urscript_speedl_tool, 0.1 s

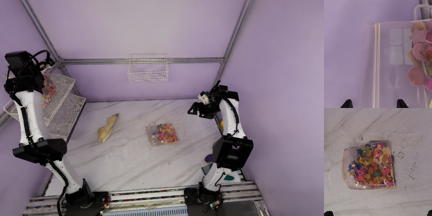R 211 592 499, -52 79 31, 85 50 16, 92. L -640 343 538, -79 19 57, 22 98 -3, 42. Camera 842, 2 74 68, 100 -2 0

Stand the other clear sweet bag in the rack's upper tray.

speedl(in_tool([0.000, 0.000, 0.000, 0.00, 0.00, 0.00]), a=5) # right
rq_move(0) # right
speedl(in_tool([0.019, 0.005, -0.027, 0.00, 0.00, 0.00]), a=5) # left
rq_move(139) # left
